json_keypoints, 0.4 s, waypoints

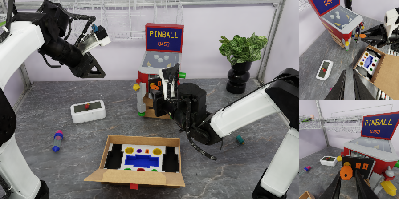R 334 -28 214, 90 44 -4, 44 -90 0, 33. L 322 146 293, 33 -62 -71, -88 -47 0, 15. Camera -357 22 678, 81 -3 -58, -4 -100 0
{"right": {"points": [226.2, -80.7, 219.0, 322.6, -4.6, 214.3, 345.6, -52.0, 214.1]}, "left": {"points": [282.6, 221.0, 378.0, 307.0, 137.9, 293.0, 337.9, 154.5, 292.9]}}

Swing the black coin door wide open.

{"right": {"points": [236.3, -137.2, 233.7, 298.5, -31.8, 224.3, 336.9, -67.3, 224.8]}, "left": {"points": [281.8, 220.6, 378.0, 306.2, 137.6, 293.0, 337.4, 154.3, 293.0]}}
